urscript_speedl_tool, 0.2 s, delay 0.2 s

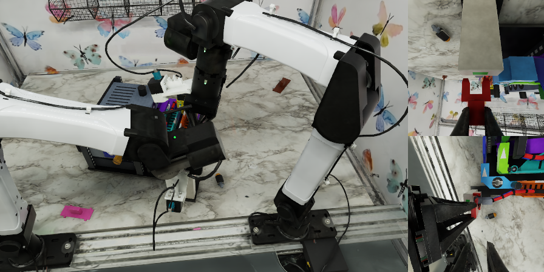R -18 451 463, -19 97 -11, 18 15 97, 21. L -45 521 441, 13 70 70, -99 1 16, 19. Camera 685, -1 72 69, 100 1 0

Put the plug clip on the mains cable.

speedl(in_tool([0.000, 0.000, 0.000, 0.00, 0.00, 0.00]), a=5) # right
rq_move(199) # right
speedl(in_tool([0.020, 0.000, 0.020, 0.00, 0.00, 0.00]), a=5) # left
rq_move(255) # left
